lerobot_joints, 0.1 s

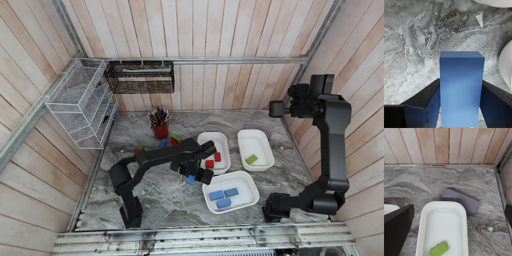R joints -9 73 102 -72 -7 -6, 302 -333 378, 74 0 -67, 0 -100 0, 86. L joints -59 98 73 -66 0 -34, 153 46 90, 0 0 -100, -43 -90 0, 27. Camera -199 56 875, 64 -2 -77, -3 -100 0
{"right_j1.pos": -9.1, "right_j2.pos": 73.1, "right_j3.pos": 102.2, "right_j4.pos": -71.7, "right_j5.pos": -6.7, "right_j6.pos": -6.0, "right_grip.pos": 100, "left_j1.pos": -59.2, "left_j2.pos": 97.7, "left_j3.pos": 73.0, "left_j4.pos": -65.6, "left_j5.pos": -0.1, "left_j6.pos": -33.6, "left_grip.pos": 31}

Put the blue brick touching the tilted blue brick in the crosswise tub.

{"right_j1.pos": -9.1, "right_j2.pos": 73.1, "right_j3.pos": 102.2, "right_j4.pos": -71.7, "right_j5.pos": -6.7, "right_j6.pos": -6.0, "right_grip.pos": 100, "left_j1.pos": -66.4, "left_j2.pos": 108.6, "left_j3.pos": 90.0, "left_j4.pos": -71.4, "left_j5.pos": -0.1, "left_j6.pos": -18.8, "left_grip.pos": 0}
